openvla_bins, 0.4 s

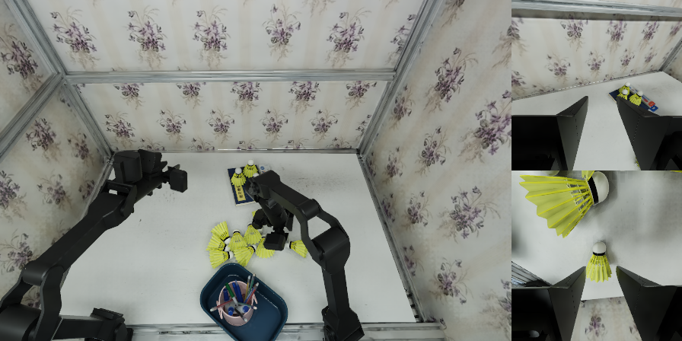R 108 213 881, 39 70 59, 32 -71 63, 42. L -262 -15 821, 30 -40 86, 95 22 -22, 41. Camera 889, 1 -64 -77

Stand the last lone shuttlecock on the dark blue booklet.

131 141 139 128 128 128 125 128 128 128 128 128 128 124
